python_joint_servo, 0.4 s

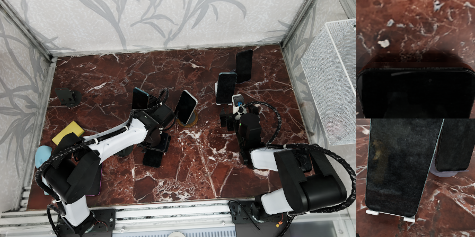R joints 10 93 20 50 10 -7, 381 -267 77, 92 -1 -40, 6 -98 18, 91. L joints -43 114 74 -46 -1 -28, 266 58 13, 4 -1 -100, -27 -96 0, 72. Camera 13 -34 864, 39 0 -92, -5 -100 -2
right.servo_j([0.179, 1.623, 0.345, 0.869, 0.183, -0.128])
right.gripper.move(0.091)
left.servo_j([-0.754, 1.985, 1.286, -0.806, -0.022, -0.486])
left.gripper.move(0.072)

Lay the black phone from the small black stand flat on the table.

left.servo_j([-0.754, 1.996, 1.304, -0.856, -0.016, -0.494])
left.gripper.move(0.031)
